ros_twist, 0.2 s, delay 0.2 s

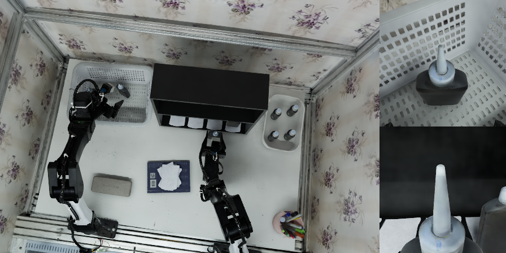R 457 -118 104, 99 7 -10, 7 -100 -1, 53. L 536 329 96, 75 -33 -57, -40 -92 1, 78. Camera 157 -62 1481, 22 4 -97, 20 -98 1

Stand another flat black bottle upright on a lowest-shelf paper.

right_twist: {linear: {x: 0.064, y: 0.006, z: -0.001}, angular: {x: -0.01, y: 0.01, z: -0.02}}
right_gripper: {position: 0.049}
left_twist: {linear: {x: 0.000, y: 0.000, z: 0.000}, angular: {x: 0.00, y: 0.00, z: 0.00}}
left_gripper: {position: 0.078}
